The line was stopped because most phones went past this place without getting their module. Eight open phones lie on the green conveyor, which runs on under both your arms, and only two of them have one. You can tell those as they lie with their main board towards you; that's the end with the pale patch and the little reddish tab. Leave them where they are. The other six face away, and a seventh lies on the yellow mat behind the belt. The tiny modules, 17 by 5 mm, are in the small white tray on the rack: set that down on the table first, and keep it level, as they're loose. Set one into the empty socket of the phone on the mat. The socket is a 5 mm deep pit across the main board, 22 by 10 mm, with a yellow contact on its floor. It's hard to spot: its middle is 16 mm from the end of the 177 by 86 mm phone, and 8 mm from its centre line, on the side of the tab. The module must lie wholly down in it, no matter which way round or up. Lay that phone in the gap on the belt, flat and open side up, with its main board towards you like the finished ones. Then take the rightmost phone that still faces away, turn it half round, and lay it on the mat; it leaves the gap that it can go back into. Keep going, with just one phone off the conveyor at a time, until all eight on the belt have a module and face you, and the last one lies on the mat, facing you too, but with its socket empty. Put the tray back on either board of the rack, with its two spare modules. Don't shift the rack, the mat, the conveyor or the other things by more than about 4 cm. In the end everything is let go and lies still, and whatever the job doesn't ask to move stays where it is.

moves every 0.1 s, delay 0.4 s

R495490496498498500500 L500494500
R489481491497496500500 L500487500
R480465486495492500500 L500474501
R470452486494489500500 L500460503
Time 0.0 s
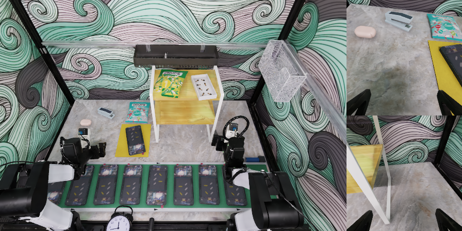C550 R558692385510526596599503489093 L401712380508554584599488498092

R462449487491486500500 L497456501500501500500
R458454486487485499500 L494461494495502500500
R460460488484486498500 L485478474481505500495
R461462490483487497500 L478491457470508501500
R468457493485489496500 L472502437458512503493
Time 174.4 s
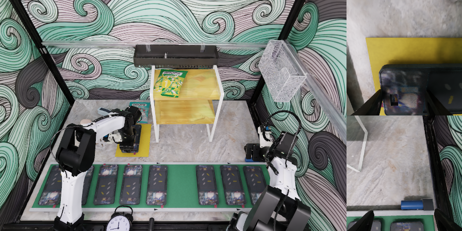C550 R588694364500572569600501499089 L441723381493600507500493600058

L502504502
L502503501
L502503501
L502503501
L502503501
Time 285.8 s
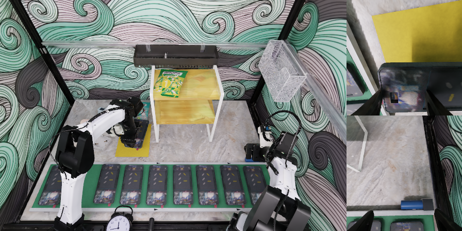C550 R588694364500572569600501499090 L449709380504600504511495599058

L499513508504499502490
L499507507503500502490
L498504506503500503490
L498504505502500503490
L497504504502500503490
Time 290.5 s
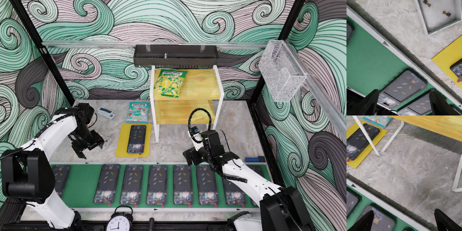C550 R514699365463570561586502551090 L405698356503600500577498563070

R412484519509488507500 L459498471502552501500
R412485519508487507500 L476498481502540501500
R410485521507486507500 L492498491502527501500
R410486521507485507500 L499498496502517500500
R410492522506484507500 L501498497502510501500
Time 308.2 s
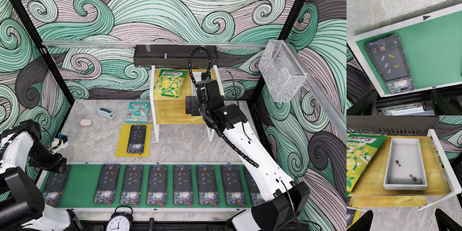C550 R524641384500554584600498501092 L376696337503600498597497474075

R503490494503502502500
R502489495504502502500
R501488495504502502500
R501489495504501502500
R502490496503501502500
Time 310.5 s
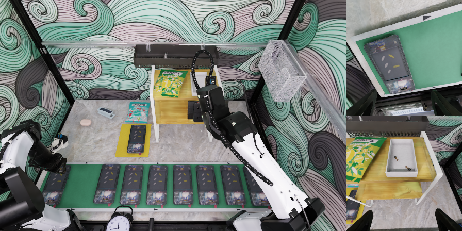C550 R525636375502552585600499499092 L376696337503600498597497474075

hold
hold
hold
hold
hold
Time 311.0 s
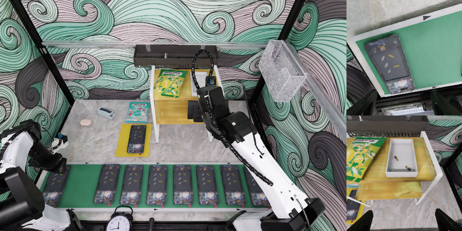C550 R525636375502552585600499499092 L376696337503600498597497474075

hold
hold
hold
hold
hold
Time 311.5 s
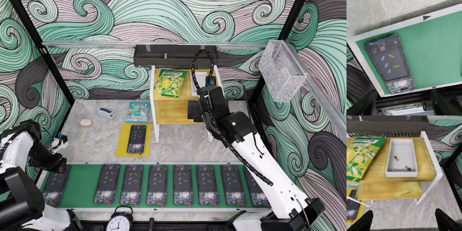C550 R525636375502552585600499499092 L376696337503600498597497474075

done
